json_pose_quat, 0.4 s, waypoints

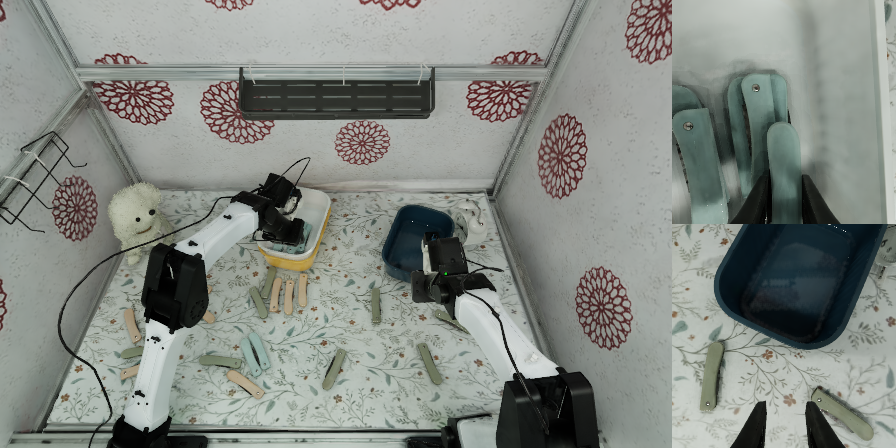R 330 -271 126, 55 2 -83, 4 -100 1, 31. L 502 47 76, 30 -34 -89, -34 -91 23, 22. Camera -130 -62 893, 64 0 -77, 0 -100 0
{"right": {"position": [0.330, -0.271, 0.126], "rotation": [0.003, -0.957, -0.020, -0.289], "gripper": 0.031}, "left": {"position": [0.502, 0.047, 0.076], "rotation": [0.147, 0.961, -0.150, 0.181], "gripper": 0.022}}

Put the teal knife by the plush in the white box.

{"right": {"position": [0.326, -0.271, 0.130], "rotation": [0.006, -0.956, -0.024, -0.291], "gripper": 0.032}, "left": {"position": [0.505, 0.039, 0.069], "rotation": [0.158, 0.953, -0.158, 0.203], "gripper": 0.000}}
